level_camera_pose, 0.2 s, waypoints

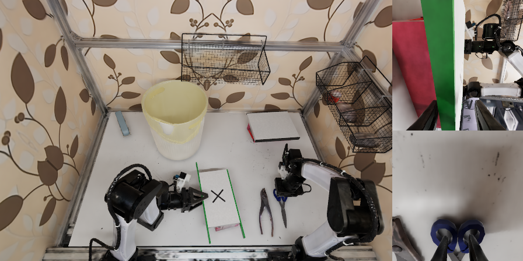R 389 902 357, 0 100 -1, 100 0 -6, 24. L 45 835 311, 98 14 15, 14 -99 1, 44. Camera 921, 1 79 61, 100 -2 0
R597725339500600499600500494024 L511709328598514515514401501044

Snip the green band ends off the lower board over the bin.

R597727340500600499600500494023 L513711329597516516516401504039
